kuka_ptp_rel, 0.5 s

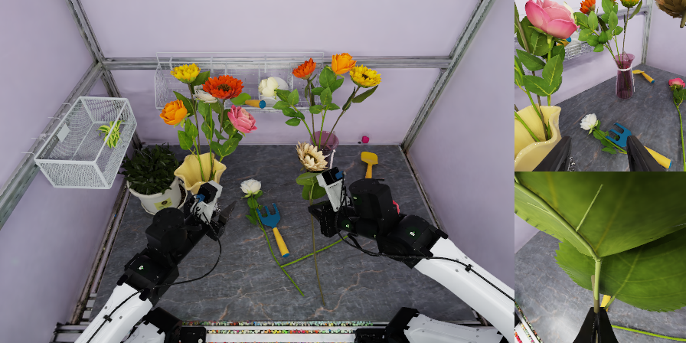R joints 41 62 61 -33 -3 13, 254 -74 270, 59 59 -55, 57 -79 -23, 4. L joints -27 40 37 -5 5 9, 265 149 296, 84 -53 -15, -55 -82 -15, 48. Camera -139 64 889, 64 0 -77, 0 -100 0

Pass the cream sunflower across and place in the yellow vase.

R: PTP_REL {A1 2.75, A2 1.13, A3 0.84, A4 11.51, A5 -3.82, A6 -5.79}
R: GRIP(0.0)
L: PTP_REL {A1 -5.63, A2 2.03, A3 5.10, A4 -1.44, A5 5.99, A6 -2.09}
L: GRIP(46.9)
